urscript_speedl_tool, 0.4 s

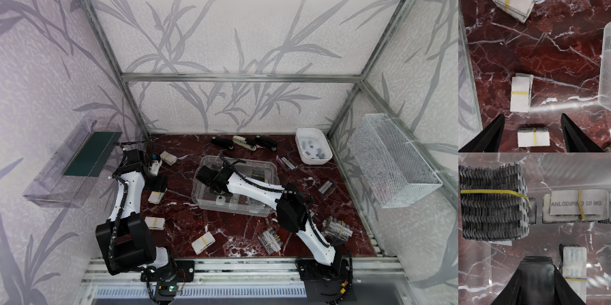R -22 814 445, 3 89 45, 98 5 -17, 33. L -311 753 426, 2 93 36, 99 2 -11, 75. Camera 883, 1 77 63, 100 -1 0

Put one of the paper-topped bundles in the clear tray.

speedl(in_tool([0.025, 0.118, -0.043, -0.04, -0.02, -0.13]), a=5) # right
rq_move(195) # right
speedl(in_tool([-0.013, -0.060, 0.079, -0.01, 0.03, -0.01]), a=5) # left
rq_move(51) # left
